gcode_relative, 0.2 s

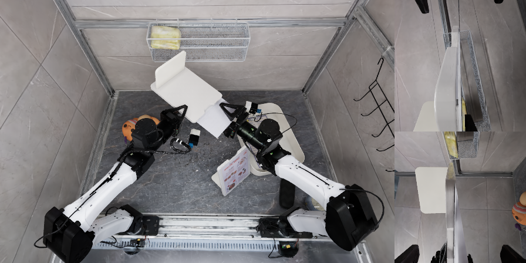R 344 -41 331, 65 76 7, 3 6 -100, 81. L 339 94 357, 82 -57 -3, 6 15 -99, 14. Camera -104 28 932, 52 3 -85, 2 -100 -2

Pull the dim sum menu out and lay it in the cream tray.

T1 G91 G1 X-2.8 Y-2.5 Z0.6 A0.1 B-0.2 C0.0 S79.7
T2 G91 G1 X-0.3 Y0.4 Z-1.6 A-0.4 B0.5 C0.0 S0.0
